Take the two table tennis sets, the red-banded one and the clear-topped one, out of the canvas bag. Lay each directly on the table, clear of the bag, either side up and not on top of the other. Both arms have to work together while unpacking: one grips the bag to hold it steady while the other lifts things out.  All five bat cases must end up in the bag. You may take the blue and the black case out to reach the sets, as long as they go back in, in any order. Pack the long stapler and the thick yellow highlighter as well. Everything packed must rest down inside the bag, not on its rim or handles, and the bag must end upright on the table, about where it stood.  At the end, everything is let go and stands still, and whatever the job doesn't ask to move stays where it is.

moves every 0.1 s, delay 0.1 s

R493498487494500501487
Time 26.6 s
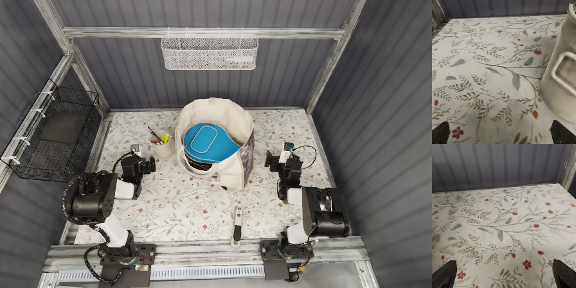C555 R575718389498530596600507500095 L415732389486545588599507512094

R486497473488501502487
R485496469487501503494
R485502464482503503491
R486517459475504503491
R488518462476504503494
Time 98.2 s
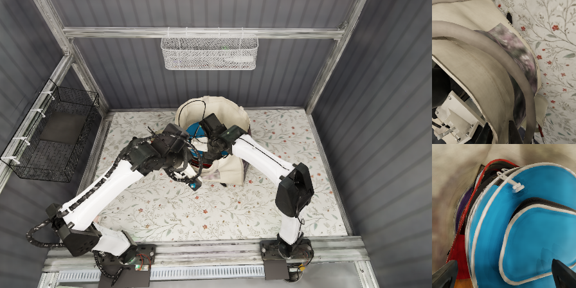C555 R494699379468586540507460591093 L480675350530584545428551453014

R508504510507506495500
R508505507505505495500
R507507504503503496500
R507507503501502497500
R506508502501502497500
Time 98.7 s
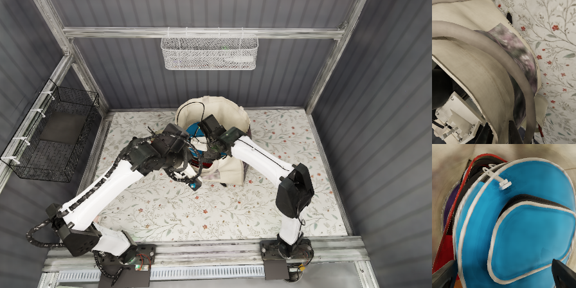C555 R495699381471583547509454588093 L480675350530584545428551453014

R506508501501502497500
R505507501500502497500
R503503501
hold
hold
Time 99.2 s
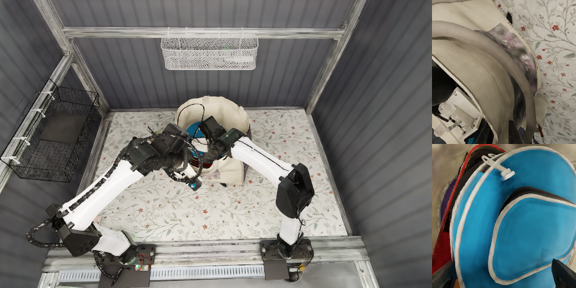C555 R496700382474584548509453588093 L480675350530584545428551453014

hold
hold
R501500503502502499500
R503500507505503497500
R504497508506504496500
R504494509508505496500
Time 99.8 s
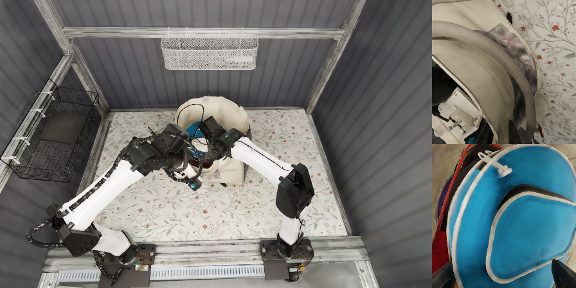C555 R497700382476583550510451586093 L480675350530584545428551453014

R504489509508505497500
R504484509508504498500
R504478509508504500500
R504472510509504501500
R505465511509504502500
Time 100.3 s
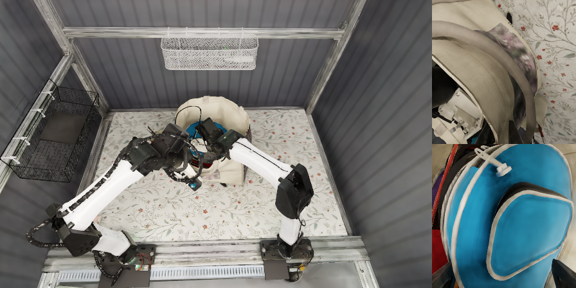C555 R497699383481582554510446584093 L480675350530584545428551453014

R507461512510504503500
R508459514511504503500
R508459515511504503500
R510461518510505502500
R512463520509505501500
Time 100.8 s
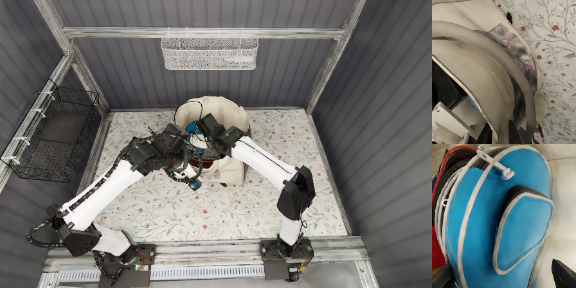C555 R497690383480578559512442581093 L480675350530584545428551453014

R515467521508506500500
R517472521507506499500
R515484517505505498500
R511494512503503497500
R508501508501502496500
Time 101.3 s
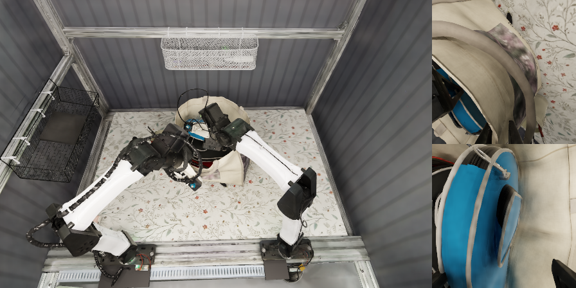C555 R500678388480572566519437575093 L480675350530584545428551453014

R506502507501501497500
R505502507501501497500
R505502507501501497500
R504502507
R503502506
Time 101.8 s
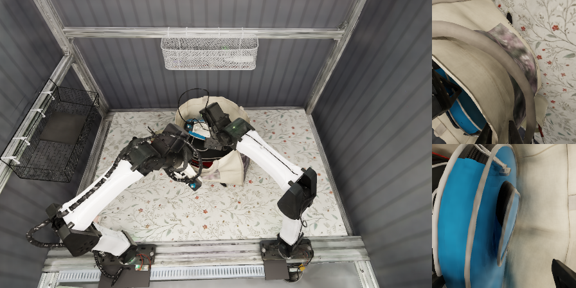C555 R501678389481572567518436574093 L480675350530584545428551453014

R501502504
R500503502
R499502500
hold
hold
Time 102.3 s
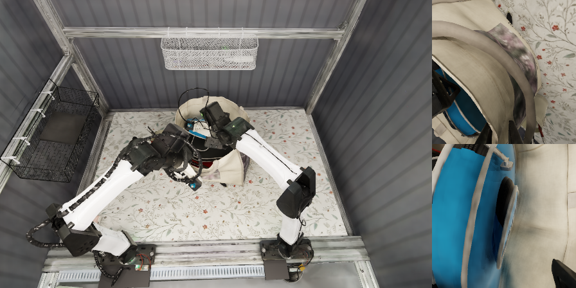C555 R502679390483572567518435574093 L480675350530584545428551453014

hold
R502502501500502504491
R506504503500504508491
R509506504500505511482
R510504503501506514487
R506495500503505515477
R502489499506503516483
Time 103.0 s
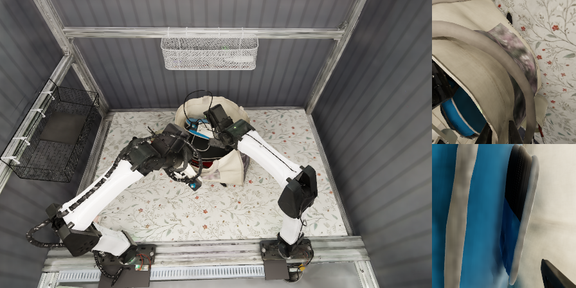C555 R506685392485574566524438575068 L480675350530584545428551453014

R498489498506502514479
R498491498505501512487
R496492498504501510484
R496492497504501509490
R496492495503500507487
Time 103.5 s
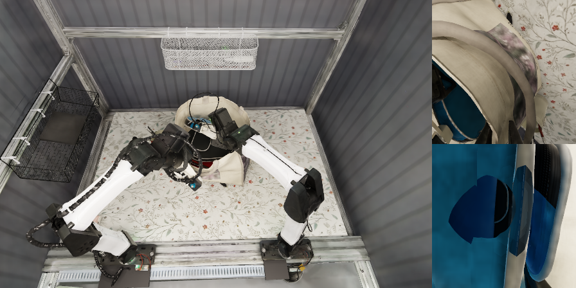C555 R506686392481570569531438572037 L480675350530584545428551453014

R496492493503500507492
R496492492503500506489
R495492491503500506492
R496492492503500506476
R496492492503500505480
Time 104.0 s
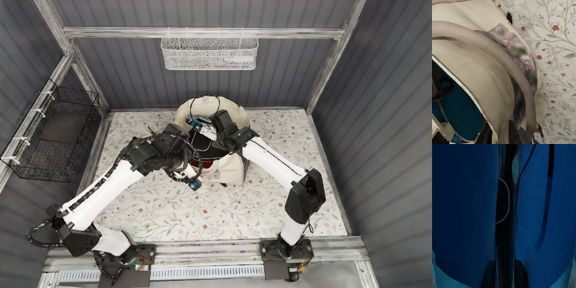C555 R506687392480569569532438571016 L480675350530584545428551453014

R496491493503500505489
R496491493502500505489
R496491493502500505489
R496491493502500505490
R496490493502500505490
R496491493502500505490
R497491494502499504490
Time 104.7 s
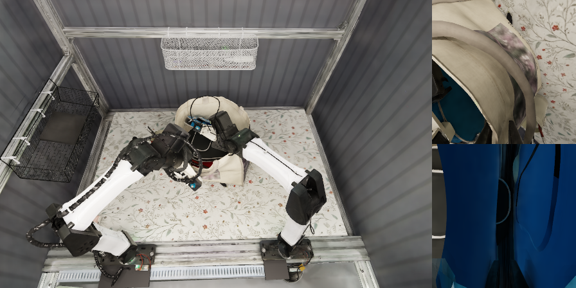C555 R506687391480569570534438571012 L480675350530584545428551453014

R498492497502499503490
R498494500
R498498500
hold
hold
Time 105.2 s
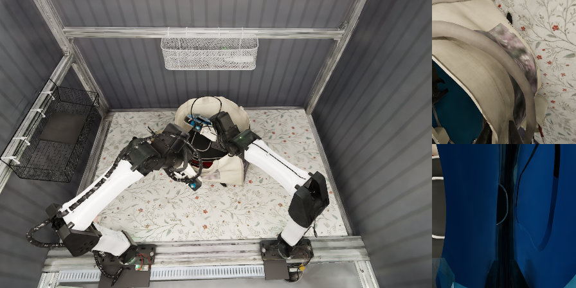C555 R506685390478567571535437569012 L480675350530584545428551453014

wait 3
R497489500501499500490
R494479500502499500490
R492466500504498500490
R491458500505498499490
R493457500505498498490
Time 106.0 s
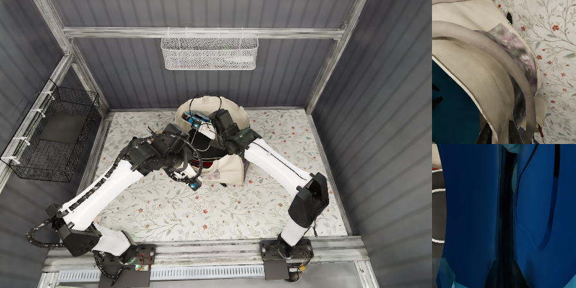C555 R503678390475564573536436568012 L480675350530584545428551453014

R494457501505498496490
R491453501506498495490
R489453501507498494490
R492453498507499493490
R499456494506500490490
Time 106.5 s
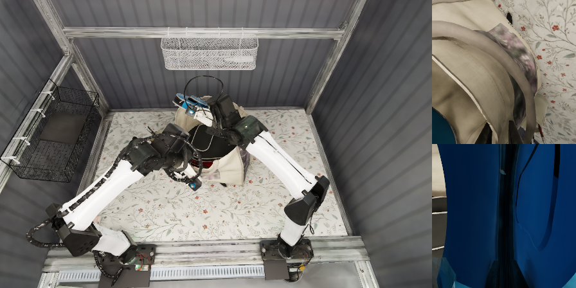C555 R499654388471554579536430562012 L480675350530584545428551453014

R521476496500508488490
R538496499496515488490
R538515502493516488490
R542521503491518489490
R548516505492521492490
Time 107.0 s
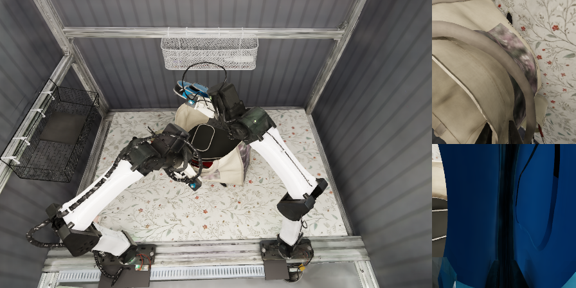C555 R504641385478552583536426556012 L480675350530584545428551453014

R546511506494520494490
R548513505493521495490
R549515502492522495490
R547514502493520495490
R548516501493521495490
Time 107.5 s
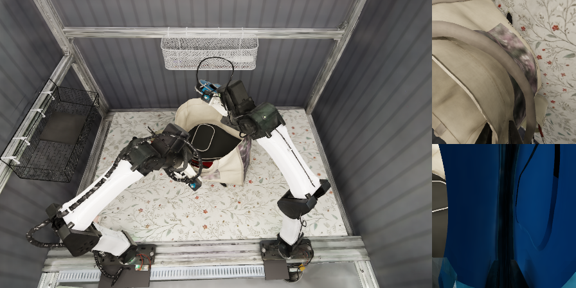C555 R520642386497557582546428552012 L480675350530584545428551453014

R550520499492521495490
R548519497492520495490
R550520494492520495490
R552519490493520496490
R552519488493520496490
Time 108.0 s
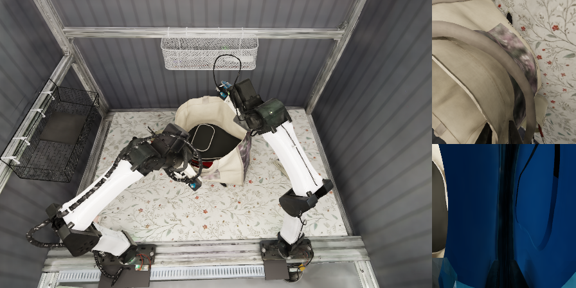C555 R535647386515564576556432547012 L480675350530584545428551453014

R552520487494520497490
R550521486495520497490
R548524486495519497490
R546524486497518497490
R544524487499517498490
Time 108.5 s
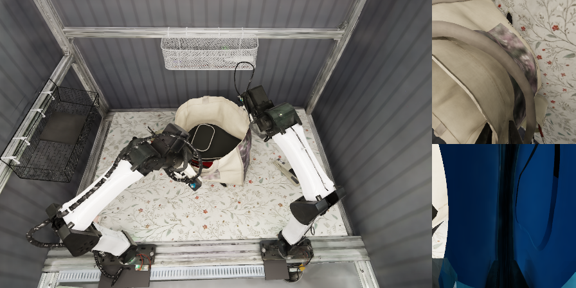C555 R552656381530570565565435539012 L480675350530584545428551453014

R543524487501517498490
R531513493502513498490
R529513494503512497490
R531517494503512497490
R538526489502514496490
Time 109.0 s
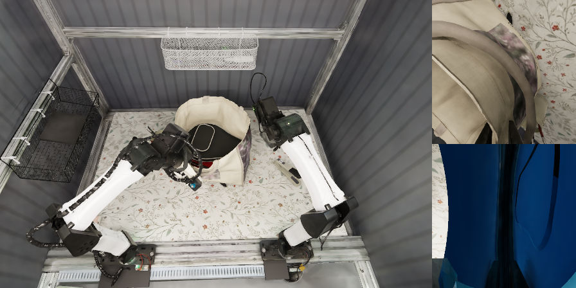C555 R564666376539571559571436530012 L480675350530584545428551453014

R531516492502512496490
R529515492504511496490
R530518492505512496490
R537526487504514496490
R529516491504511496490
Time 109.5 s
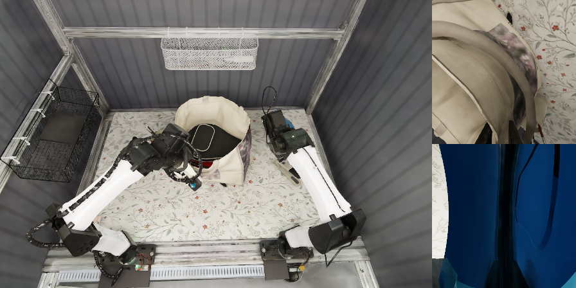C555 R575676371546570555574435520012 L480675350530584545428551453014

R527515492505511496490
R528518492506511496490
R535526487505513495490
R528517490504511495490
R527515491505511495490
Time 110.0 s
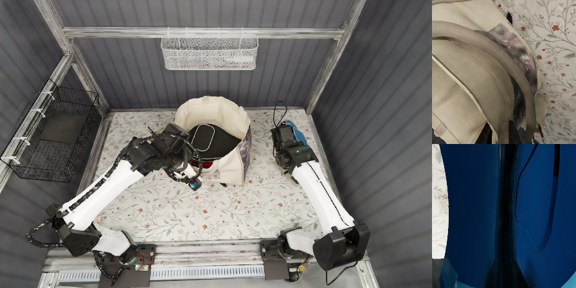C555 R585687366552567552575435509012 L480675350530584545428551453014

R528518491506512495490
R534526485506514495490
R527518489504511495490
R526516490506510495490
R527517490507511495490
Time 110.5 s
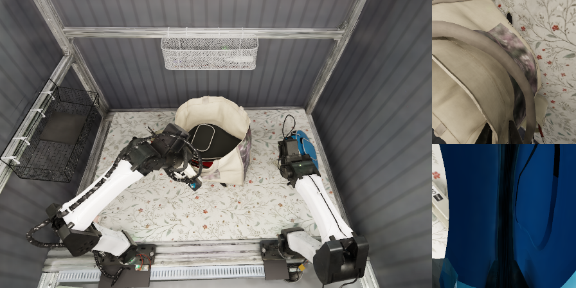C555 R593696361559564550575434497012 L480675350530584545428551453014

R533525484506513494490
R526516489504510494490
R525516491504509494490
R525518490505510493490
R528524486505511493490
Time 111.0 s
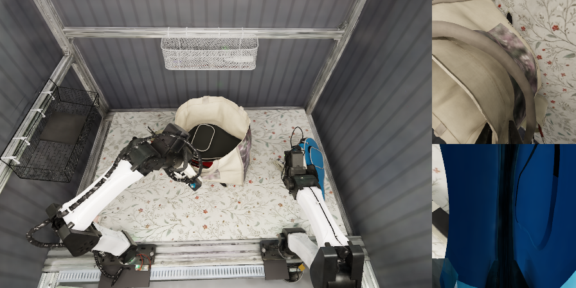C555 R601706356565559548573434483012 L480675350530584545428551453014

R524529487503510491490
R520529492502508489490
R515517497502506490490
R511515500500505489490
R507512503499505488490
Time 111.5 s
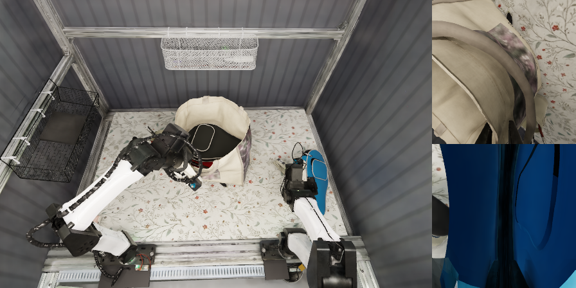C555 R607720352571554545568430477012 L480675350530584545428551453014

R506514501497505488490
R504514499496504488490
R505509499498504489490
R504507499498504489490
R504506498497504490490
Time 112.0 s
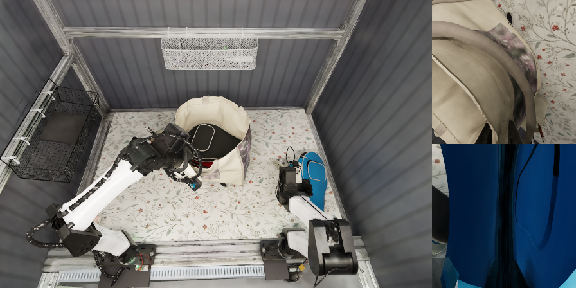C555 R606727353576548543561424477012 L480675350530584545428551453014

R505503497497504491490
R506503496497504492490
R505504495496504491490
R504507495495503491490
R504508494494503490490
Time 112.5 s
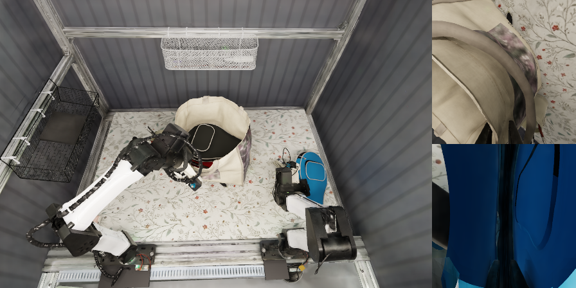C555 R606729354579544543557421476012 L480675350530584545428551453014

R504506494495503492490
R504505494495503495490
R504504493496503496490
R504504493496503497490
R504504493496503497490
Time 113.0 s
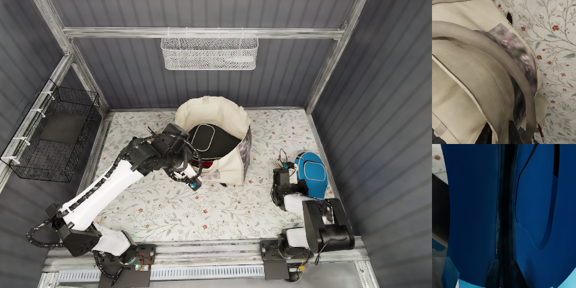C555 R606730354581541542553418477012 L480675350530584545428551453014

R504504493496503497490
R503504494496502497490
R502503495497502498490
R502502496
R501501497
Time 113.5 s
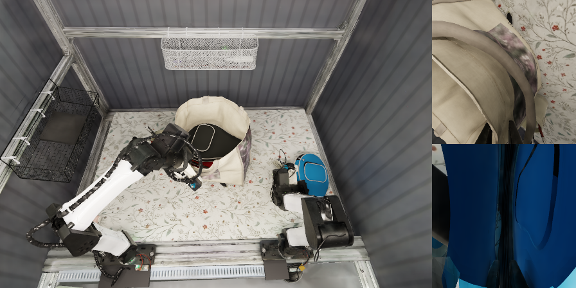C555 R607730353583540540550416478012 L480675350530584545428551453014

R501500498
hold
hold
hold
hold
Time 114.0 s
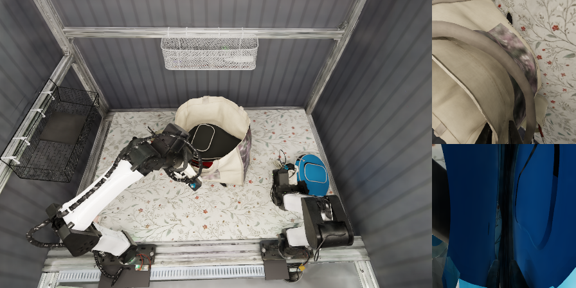C555 R607731353583540539550416479012 L480675350530584545428551453014

hold
hold
R500499501501500500518
R501498500501500500518
R498497499501500500530
R495496498500499500517
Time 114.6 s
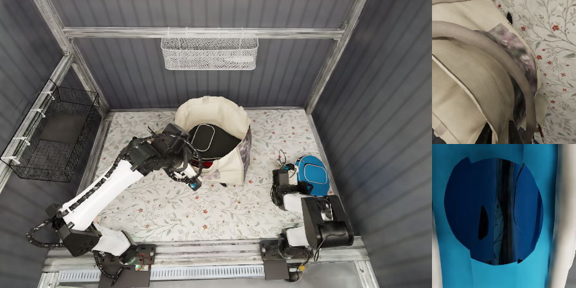C555 R607731352583540538550416479032 L480675350530584545428551453014

R487492495500499500510
R479490492
R473487489
R472485485
R473484479499504500506
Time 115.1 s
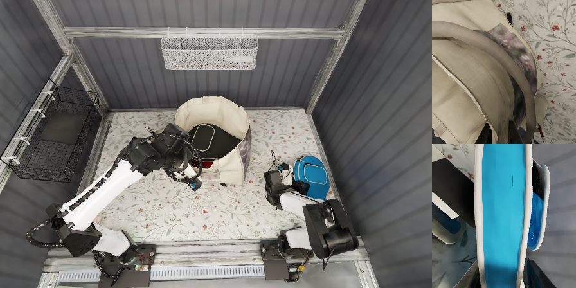C555 R599727352582539542551416479045 L480675350530584545428551453014

R477484474498505499506
R486489474496505498500
R494473475496506498524
R496456479497505498524
R497461485497504498512
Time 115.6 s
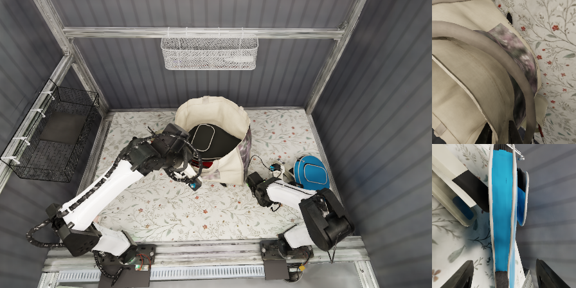C555 R589720348582539542551417477068 L480675350530584545428551453014

R501475486496503498500
R507492485493503497500
R506497488493502498500
R503498492495501499500
R502498493495501499500
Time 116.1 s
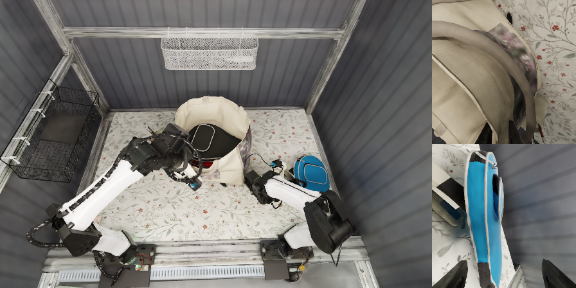C555 R588712346583538541550417475074 L480675350530584545428551453014

R502499495496501500500
R500499497
hold
hold
hold
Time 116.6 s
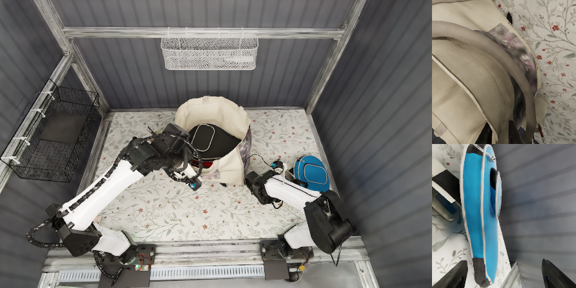C555 R589712344584539538549416478074 L480675350530584545428551453014

hold
hold
hold
R487481505503494502508
R475463510504488505508
R466447513506484506511
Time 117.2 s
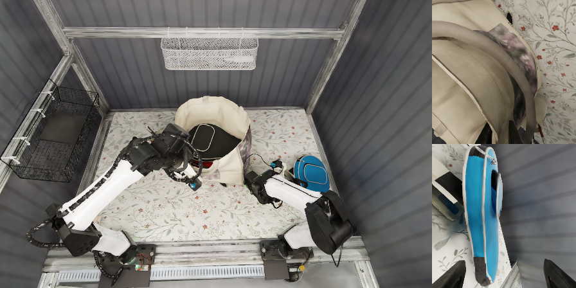C555 R586709345582540542552417478079 L480675350530584545428551453014

R467443510504483505507
R468446509500483502508
R469448509499482501505
R469448511498482500500
R468447513499481500500
